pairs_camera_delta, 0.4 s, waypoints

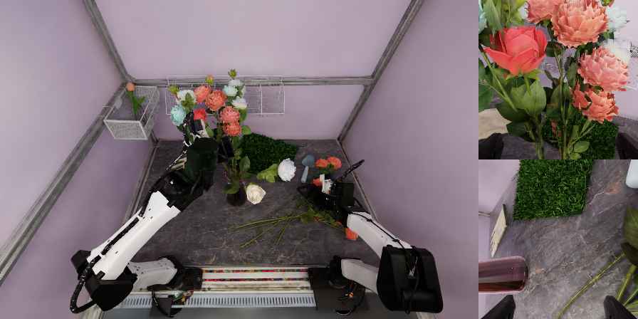R 285 148 868, -54 -14 83, 65 55 52, 73. L -88 -62 649, 3 -61 79, 95 -22 -20, 93. Camera 880, 0 -63 -78

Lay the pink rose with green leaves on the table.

R: position x=-71 y=-42 z=-14 rotation rx=+25.8 ry=-14.5 rz=-17.8 grip=+6 | L: position x=-14 y=-32 z=-21 rotation rx=-5.6 ry=-16.6 rz=-17.9 grip=+1
